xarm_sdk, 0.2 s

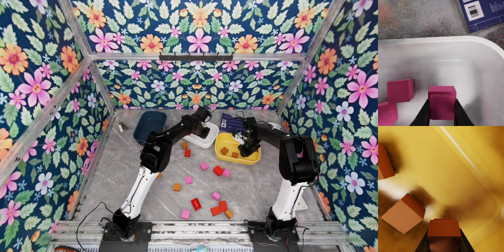R 371 -259 37, 13 1 -99, 54 -84 7, 31. L 502 -35 54, 42 -31 -85, -56 -83 2, 31. Camera -152 50 875, 65 0 -76, 0 -100 0
right.set_servo_cartesian([370.7, -259.0, 37.2, 176.2, -6.4, 33.4])
right.set_gripper_position(277)
left.set_servo_cartesian([501.9, -34.7, 53.6, 179.0, -31.5, -33.8])
left.set_gripper_position(275)

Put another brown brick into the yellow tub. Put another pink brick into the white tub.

right.set_servo_cartesian([372.4, -261.0, 34.4, 176.4, -6.6, 33.6])
right.set_gripper_position(0)
left.set_servo_cartesian([505.0, -33.9, 34.4, 179.5, -31.6, -33.6])
left.set_gripper_position(0)
